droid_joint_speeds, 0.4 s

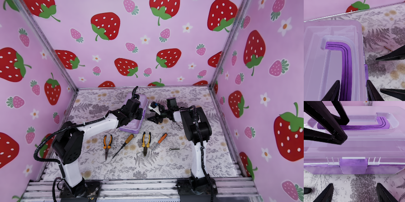R joints 14 120 65 12 -54 -37, 424 -69 73, 24 88 -41, 96 -27 0, 68. L joints -41 109 78 -12 -19 -17, 421 7 134, 71 -20 -67, -28 -96 -1, 42. Camera -121 -100 900, 63 2 -78, -2 -100 -3

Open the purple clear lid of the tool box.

[0.05, 0.05, 0.01, 0.08, 0.04, 0.06, 0.27, 0.00, 0.00, 0.00, -0.01, 0.01, 0.00, 1.00]
